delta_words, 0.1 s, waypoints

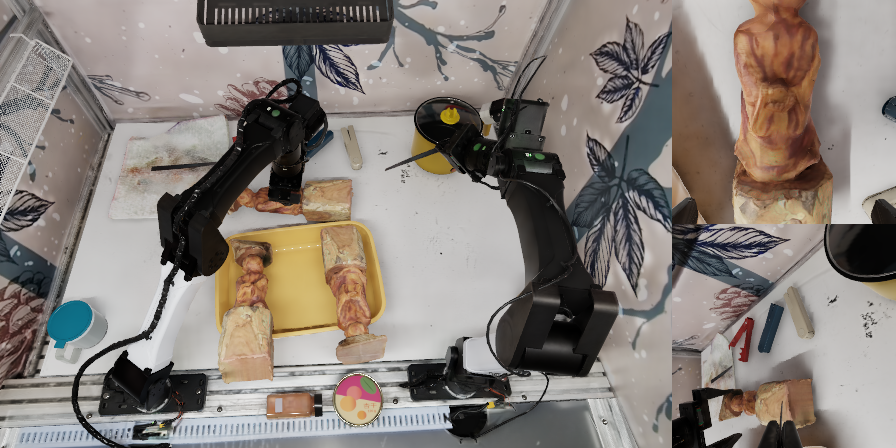R 216 622 539, -45 57 69, 67 72 -16, 1. L -102 760 549, -6 98 19, 8 -19 98, 90. Camera 883, 1 86 50, 100 -1 0

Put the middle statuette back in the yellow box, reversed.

R down 1 away 1 ccw 1 close 1 L right 1 near 1 tipaway 0 open 1
